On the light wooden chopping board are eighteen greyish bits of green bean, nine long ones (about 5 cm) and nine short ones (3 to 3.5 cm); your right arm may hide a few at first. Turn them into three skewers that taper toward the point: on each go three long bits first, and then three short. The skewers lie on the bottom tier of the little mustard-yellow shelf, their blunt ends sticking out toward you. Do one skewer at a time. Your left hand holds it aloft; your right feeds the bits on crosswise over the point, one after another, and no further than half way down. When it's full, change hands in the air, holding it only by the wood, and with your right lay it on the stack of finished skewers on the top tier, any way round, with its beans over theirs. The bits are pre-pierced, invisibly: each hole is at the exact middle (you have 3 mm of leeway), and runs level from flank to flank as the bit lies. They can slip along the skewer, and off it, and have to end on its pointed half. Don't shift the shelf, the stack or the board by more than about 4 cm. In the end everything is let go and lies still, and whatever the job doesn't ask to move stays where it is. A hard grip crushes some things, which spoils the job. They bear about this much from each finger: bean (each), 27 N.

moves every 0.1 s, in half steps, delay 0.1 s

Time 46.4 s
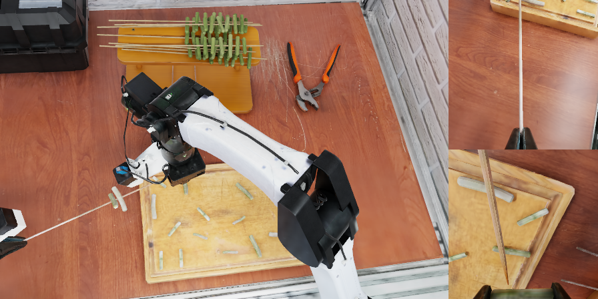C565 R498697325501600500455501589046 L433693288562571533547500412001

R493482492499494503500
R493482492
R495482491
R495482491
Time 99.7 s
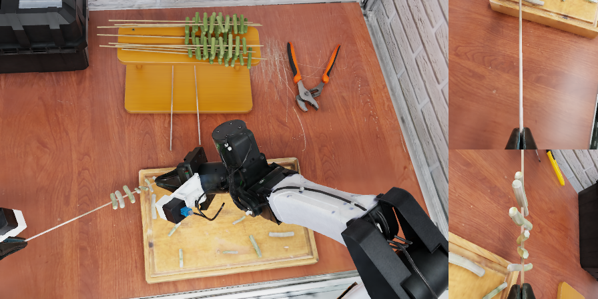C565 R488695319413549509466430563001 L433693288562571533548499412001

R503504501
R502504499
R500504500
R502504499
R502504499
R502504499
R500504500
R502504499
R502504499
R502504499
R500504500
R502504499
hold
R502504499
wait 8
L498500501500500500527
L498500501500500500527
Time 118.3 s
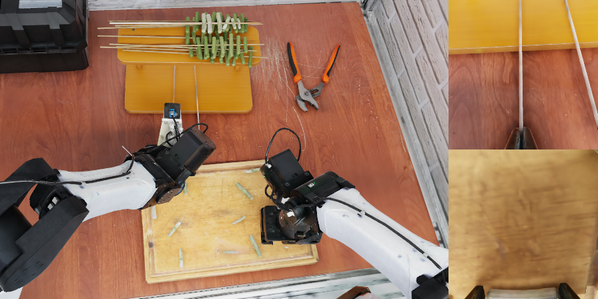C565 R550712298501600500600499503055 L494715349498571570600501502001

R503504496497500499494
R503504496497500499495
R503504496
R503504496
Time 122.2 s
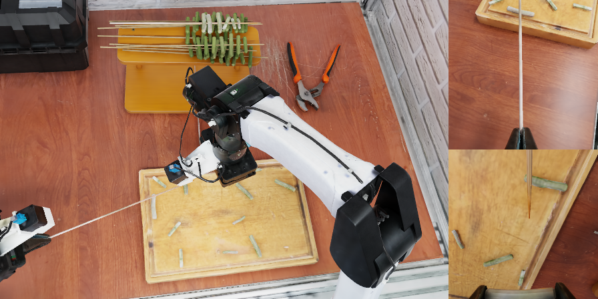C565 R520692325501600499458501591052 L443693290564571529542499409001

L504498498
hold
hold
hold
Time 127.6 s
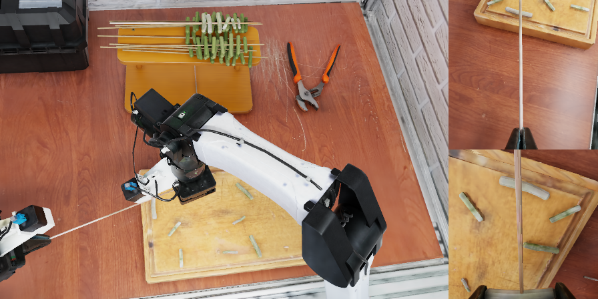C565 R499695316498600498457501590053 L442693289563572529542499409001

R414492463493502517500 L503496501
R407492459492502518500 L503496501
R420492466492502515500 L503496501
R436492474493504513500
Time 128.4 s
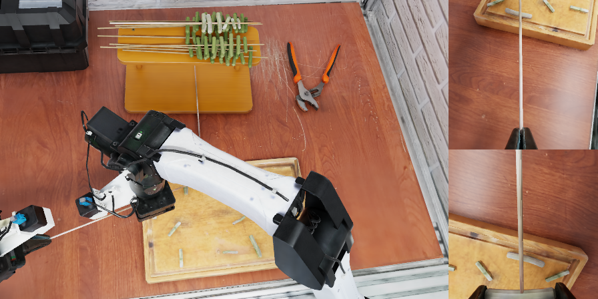C565 R483695308489599494458501591053 L443693289563572529542499409001

R483494493498500505500
R484494495498498505500
R484494495498498505500
R486494496
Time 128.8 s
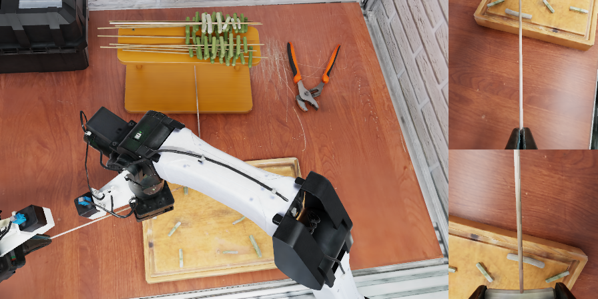C565 R482695308489599494458501591053 L443693289564572529542499409001

R488496495
R491496496
R494498497
hold
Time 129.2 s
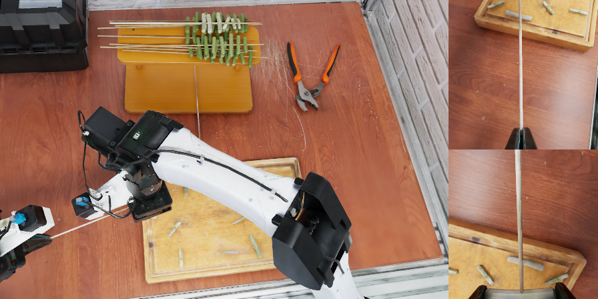C565 R481694307487599493458501591053 L443693290564571529542499409001

hold
hold
R500500500500500500514
R500500500500500500513
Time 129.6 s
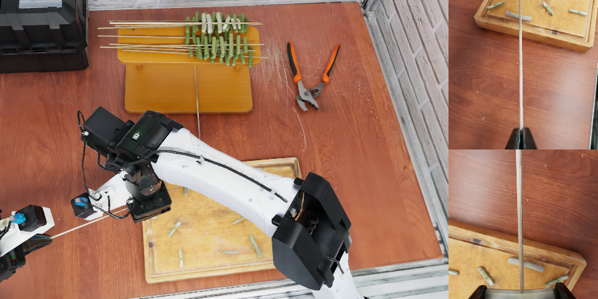C565 R480694307487599493457501590061 L443692290564571529542499409001

R501500502502500499508
R506500506 L497504499
R507500508 L497504499
R507500508 L497504499
R510488510 L497504499
R515478515 L497504499
R522456520 L497504499
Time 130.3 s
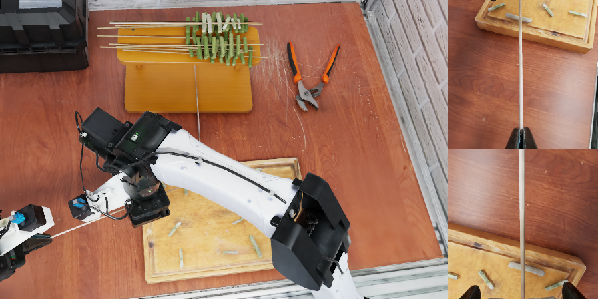C565 R480693307486599493457500590065 L443692290565571529542499409001

R528440519 L497504499
R565442524502494495500 L499504498
R601454522501488490500 L499504498
R644462522503480485500 L497504499
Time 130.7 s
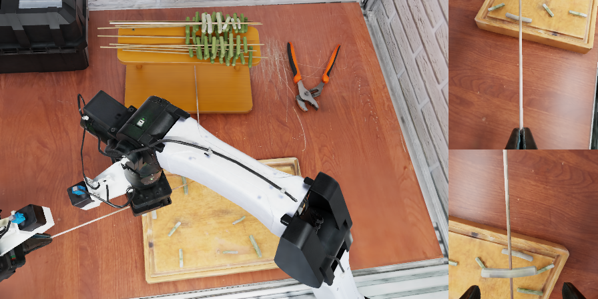C565 R486687312487599493456500590065 L443692290564571529542499409001

R665452522507474487500 L497504499
R665480522509468488500 L497504499
R657516521509464488500
R639564518508462486500
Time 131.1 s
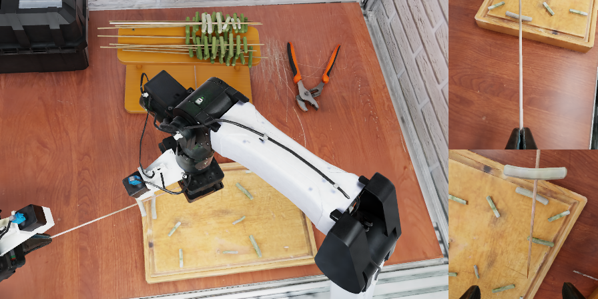C565 R512686315493600493447502585065 L443693290564571529542499409001

R620590524512460489500
R599590528514462492500
R582574533517466498500
R558548535519472501500
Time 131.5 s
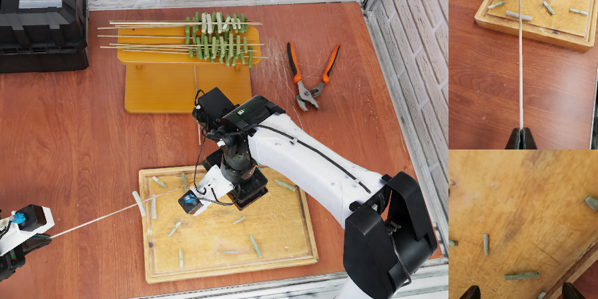C565 R527701317500600492437507577065 L443693290564571529542499409001

R545534528517476502500
R529516520514482501500
R524506514512486500500
R518498508509492500500
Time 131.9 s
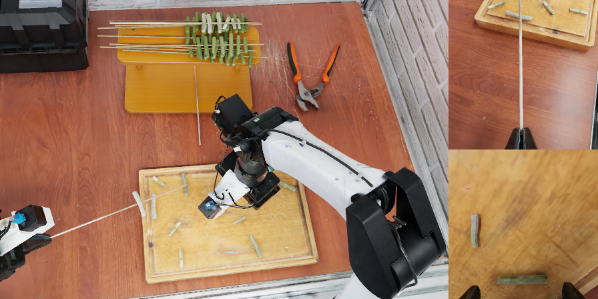C565 R532707320500600497431502572065 L443693290564571529542500409001

R517494502506494499500
R515492499
R516490496
R516490496
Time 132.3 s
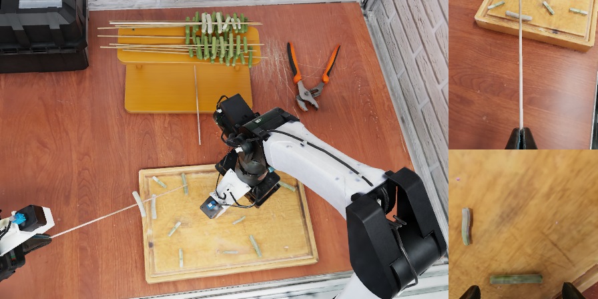C565 R532707321499600498429501571065 L443693290564571529542500409001

R518490495
R516492496
R511496496
R506500494
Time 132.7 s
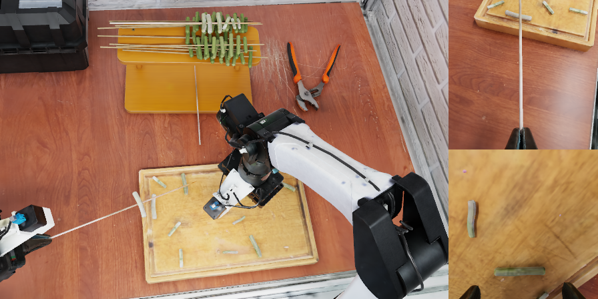C565 R533706321499600500429499570065 L443693290564571529542499409001

R504502495
R502502495
R502502495
R502502495
R501502497
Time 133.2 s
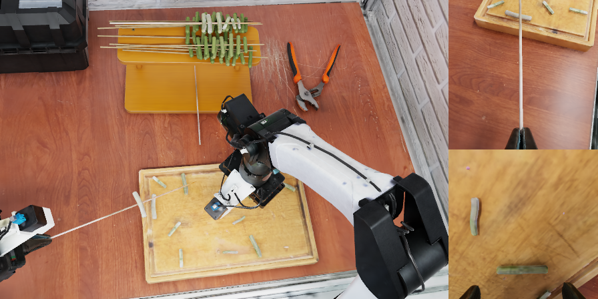C565 R534706321500600500429500570065 L443693290564571529542499409001

hold
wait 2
R497512504
R498524508
R498534508
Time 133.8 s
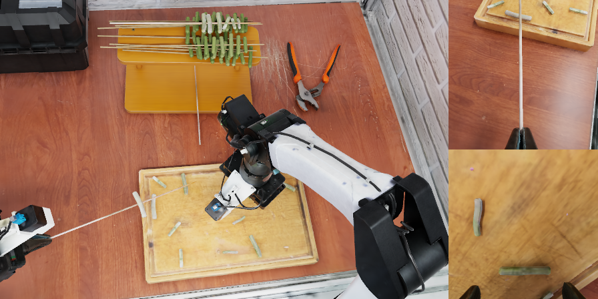C565 R534706320500600499429501570065 L443693290564571529542499409001

R497540511
R497538511
R495530512
R495520512
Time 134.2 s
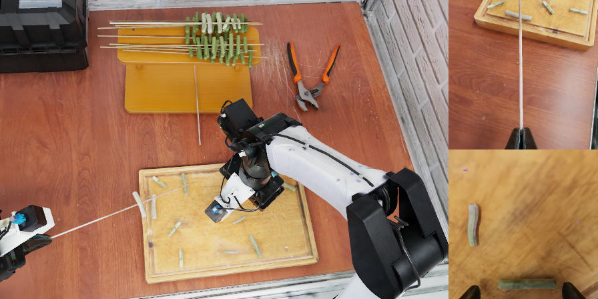C565 R534710320501600499429501570065 L443693290564571529542499409001

R494516510
R496514509
R498514508
R497514506
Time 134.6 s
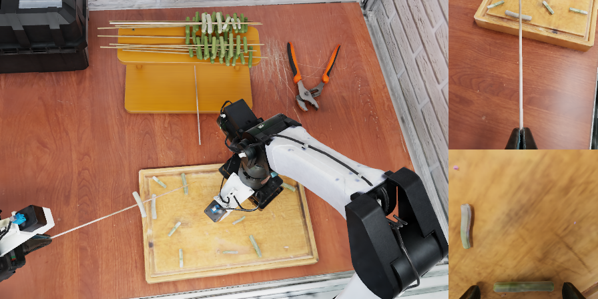C565 R534711321500600499429501570065 L443693290564571529542499409001

R498512505
R497506504
hold
hold
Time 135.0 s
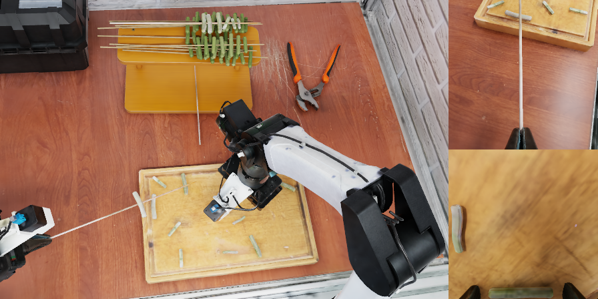C565 R534712321500600499429501570064 L443693290564571529542499409001

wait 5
R498502501500502500495
R498502501500502500495
R500502500500502500494
R502502499500502500494
R503502496499502498494
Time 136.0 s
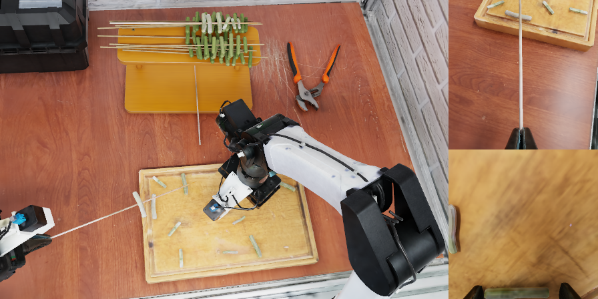C565 R533712322500600500429500570057 L443693290564571529542499409001

R503502496499500498494
R503502496499500498494
R503502496499500498494
R503502496499500498494
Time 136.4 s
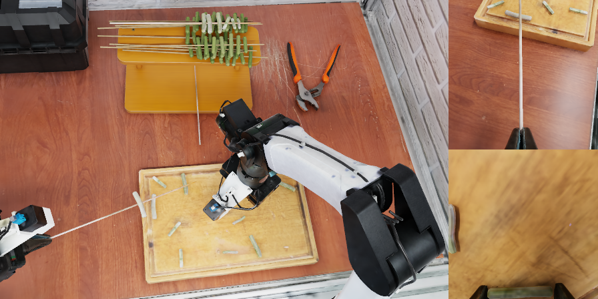C565 R533712322500600500429500570049 L443693290564571529542499409001

R503502496499500498494
R503502496
R503502496
R503502496
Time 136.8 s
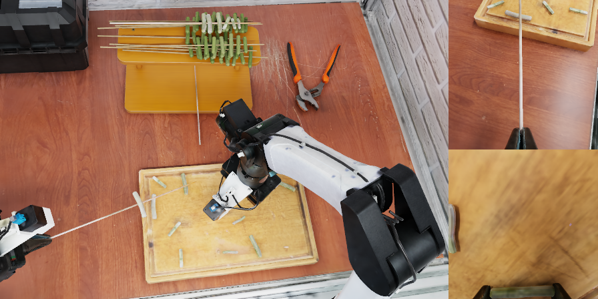C565 R533712322500600500429500570047 L443693290564571529542499409001

R503482496499500498507
R503462496
R490438499499504498500
R479414503500508500500
R440410512503528501500
R412418509500546500500
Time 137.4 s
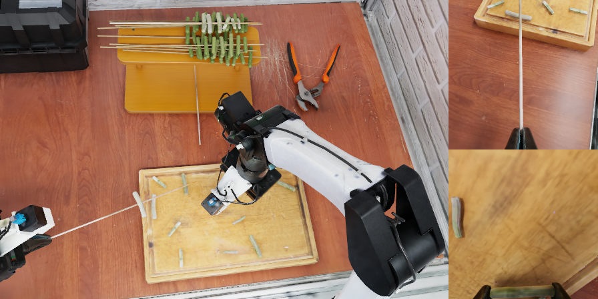C565 R528703325499600501434498575047 L443693290564571529542499409001

R404438500497554499500
R417456493494556497500
R446468480494544497500
R461470474496532497500
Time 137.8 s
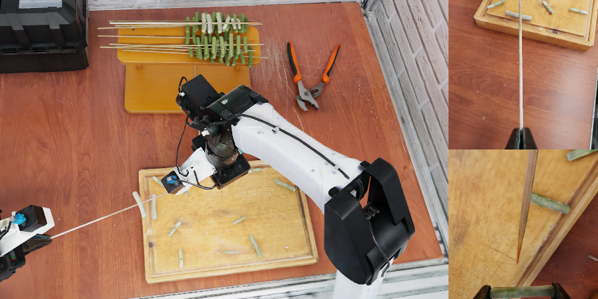C565 R515698326499600501450499587047 L443693290564571529542499409001

R477474474496520497500
R482476480499512498500
R488478491500508500500
R492480493
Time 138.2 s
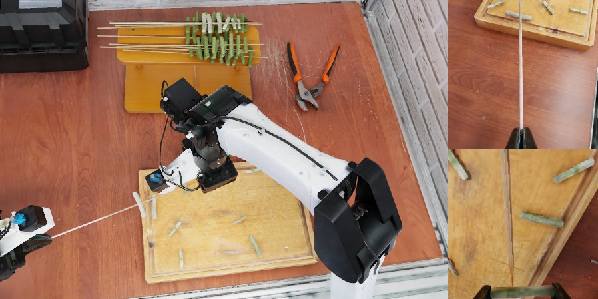C565 R512698323501600499457501590047 L443693290564571529542499409001

R494480497
R492480498
R492480498
R492480498
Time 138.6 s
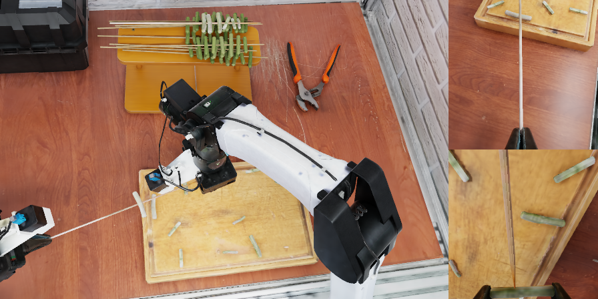C565 R512697322501600499458502591047 L443693290564571529542499409001

R493482499
R496488497
R499492498
R502494499
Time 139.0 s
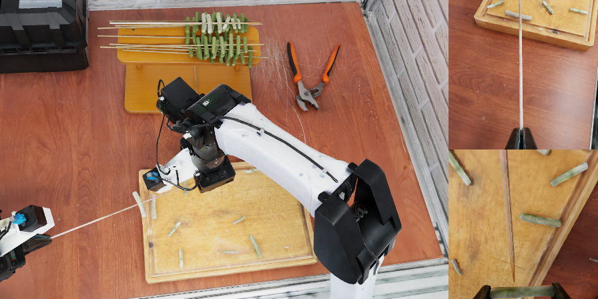C565 R511696322501600499458501591046 L443693290564571529542499409001

R500494500
R498494501
R498494501
R499494503
R499494503
R499494503
R498496501
R500496500
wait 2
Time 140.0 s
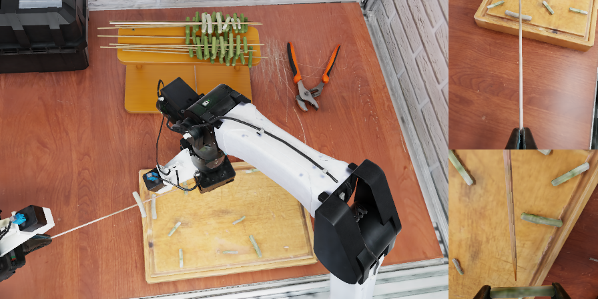C565 R511695322501600499458501591046 L443693290564571529542499409001

hold
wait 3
R495502496
R491502491
R486502487
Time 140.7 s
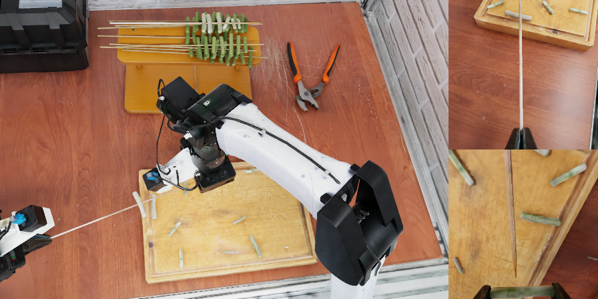C565 R511695322500600500458501591046 L443693290564571529542499409001

R485502485
R485502485
R486502487
R479502486
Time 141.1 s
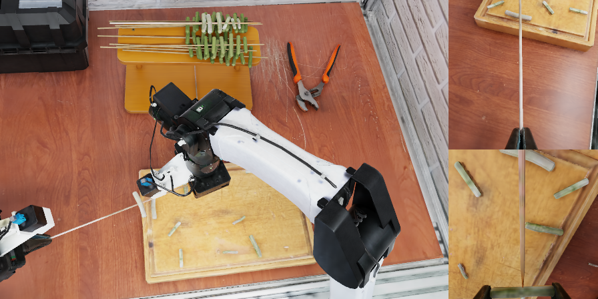C565 R509695319501600500457500590046 L443693290564571529542499409001

R470502487499502503500
R447500479497500506500
R425500470494500510500
R395500457490498515500
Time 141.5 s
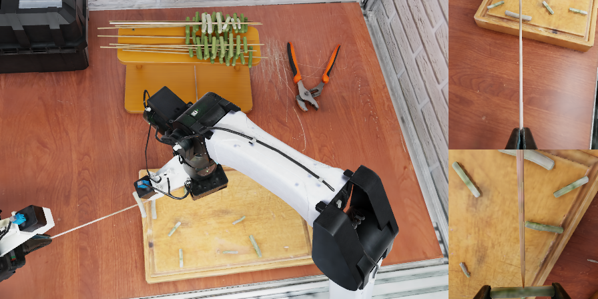C565 R508693319505600503459499591046 L443693289564571529542500409001

R368506442486498521500
R390512448485500515500
R414516458486504512500
R444518473488506507500
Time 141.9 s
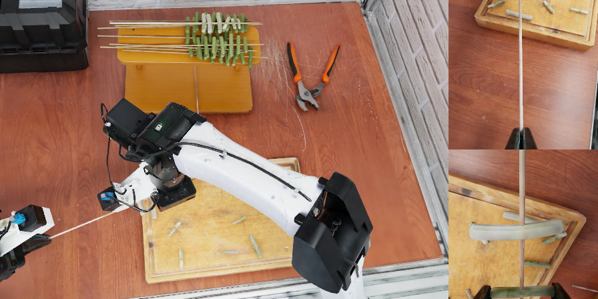C565 R490691312495600502455496589046 L443693290564571529542499409001

R467520481488506502500
R481522490488506500500
R486522492490504499500
R489522492491502500500
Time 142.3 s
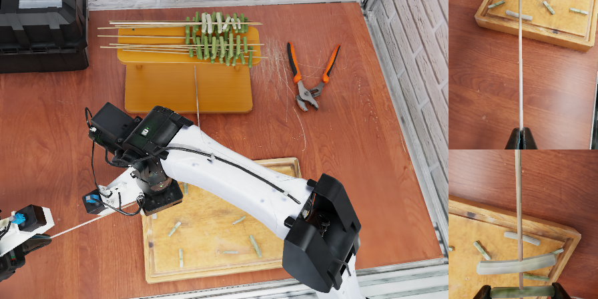C565 R487691310494600500458497591046 L443693290564571529542499409001

R489522492493500499500
R489522492493500499500
R489522492493500499500
R490520494493500499500
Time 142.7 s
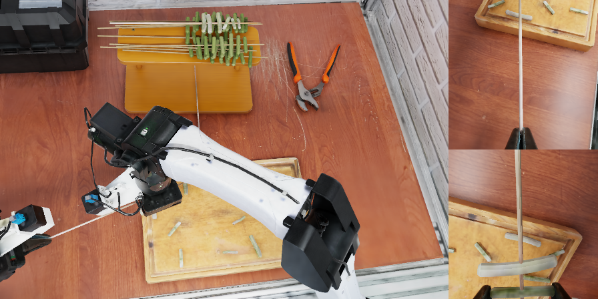C565 R487692310494600499458498591046 L442693289563572529542499409001

R493516495
R493510495 L503496501
R495504496 L505494502
R496502497 L506492503
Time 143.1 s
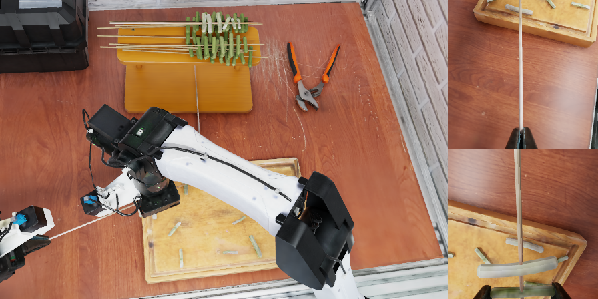C565 R486694310495600498458500591046 L442694289562573528542499409001

R496502497 L506492503
R496502497 L505494502
R496502497 L505494502
R496500497 L504494503
L505494504
L505494504
L505494504
L505494504
L504494503
L504494503
L504494503
L504494503
L504496503
L504496503
R500500500500500500518 L504496503
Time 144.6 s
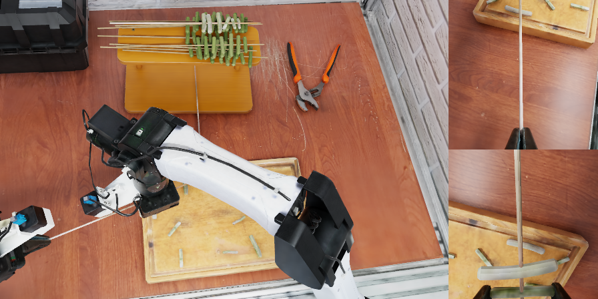C565 R486694310495600497458501591046 L442694289563573528542499409001

R500500500500500500518 L503496501
R504500503502500499511 L496504500
R511498512505502497500 L485516492493498513499
R513498516507502496500 L480522493492496515499
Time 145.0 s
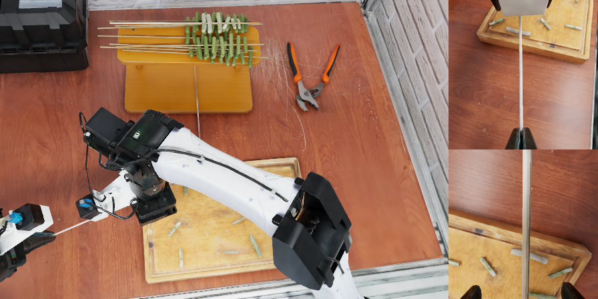C565 R484694307492599494457502590063 L445690290569565531541499409001

R515498515506502494500 L480522493493496517499
R518486517506502494500 L482522492492496515499
R521476518504502495500 L482520492492498515499
R524452519 L485518492493498513499
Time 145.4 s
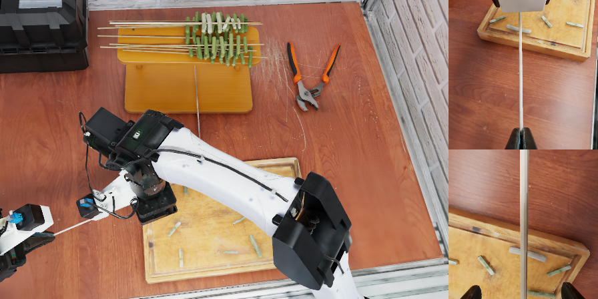C565 R485694308493600495457501590063 L444691290567567531542500409001

R528434521 L490514494494498510499
R560446501 L493510495497500506499
R594468476501498493500 L496506497
R633486451501498490500
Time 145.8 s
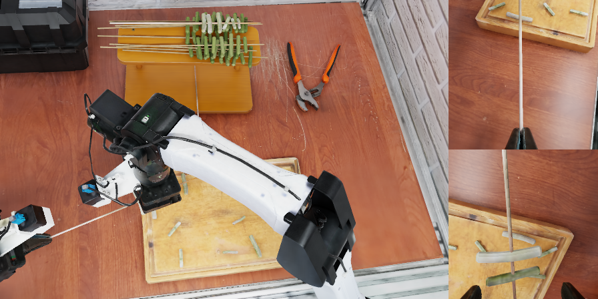C565 R491688310495600495459502591063 L443693290564571529542500409001

R639478450505498497500
R633494455510498501500
R627518461510498501500
R617554464509496500500
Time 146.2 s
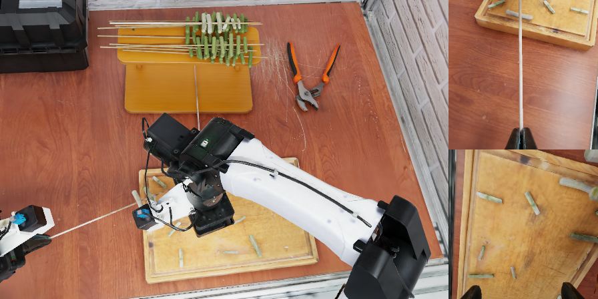C565 R515688299498600495460504592063 L443693290564571529542500409001

R608574469509496500500
R591574478510496501500
R576564484513496502500
R550544496514496504500
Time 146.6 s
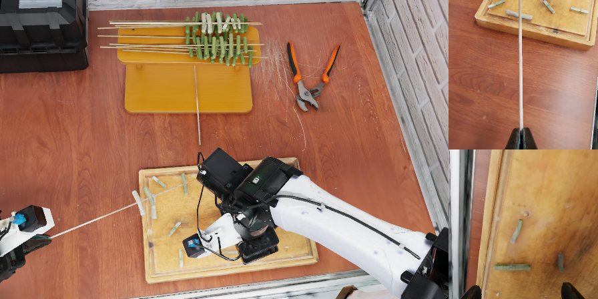C565 R534702291502600495461505592063 L443693290564571529542500409001

R538534498512494505500
R523520504509496504500
R518512504506496503500
R510504506505496502500
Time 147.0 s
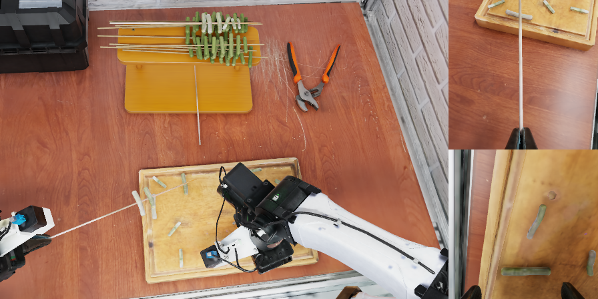C565 R538706291501600498460502592063 L443693290563571529542500409001

R506502503505496502500
R507500501
R509500500
R509498500
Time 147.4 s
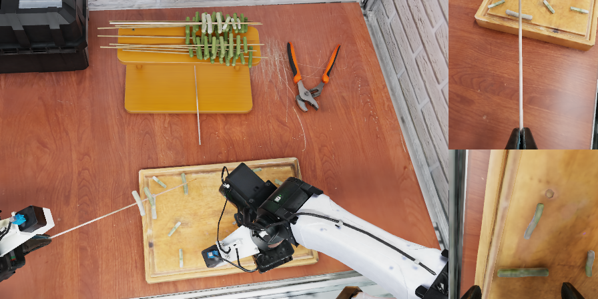C565 R538706291500600499460501592063 L443693290564571529542500409001

R507498501
R506498499
R504500500
R504500500
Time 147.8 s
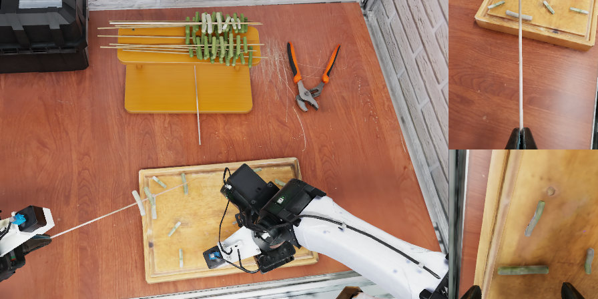C565 R538706291500600500459500591063 L443693290564571529542500409001

hold
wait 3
R498512501
R497526504
R496534505
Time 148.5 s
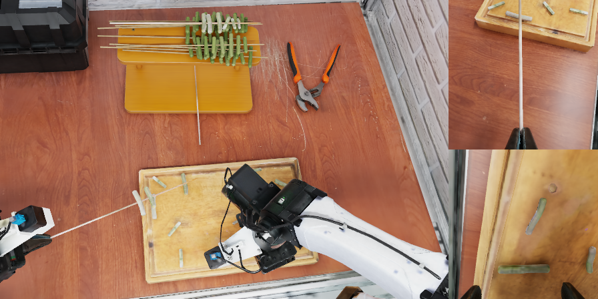C565 R539707291500600500459500591063 L443693290564571529542500409001

R495536507
R493528508
R493520508
R494514506
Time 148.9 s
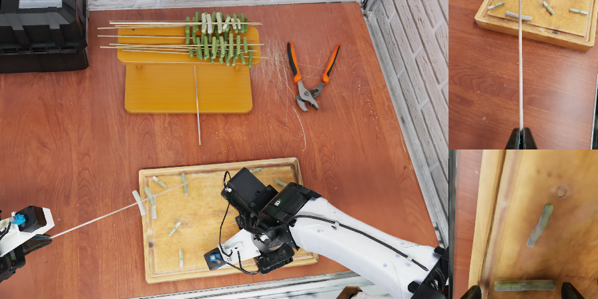C565 R539711292500600500459500591063 L443693290564571529542500409001

R496510502
R498508501
R498508501
R498508501
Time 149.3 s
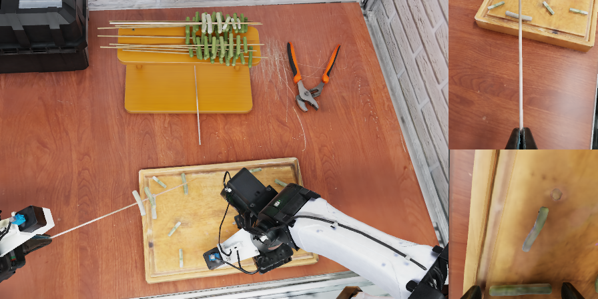C565 R538711292499600501459499591063 L443693290564571529542500409001

R498508501
R500506500
hold
hold
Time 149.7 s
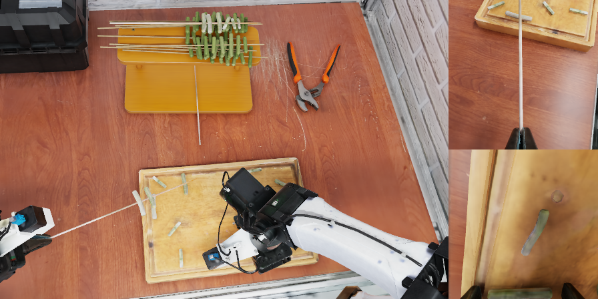C565 R538712292500600500459500591063 L443693290564571529542500409001

hold
R500500500500502500495
R500500500500502500495
R500500500499502498494
R499500498499502498494
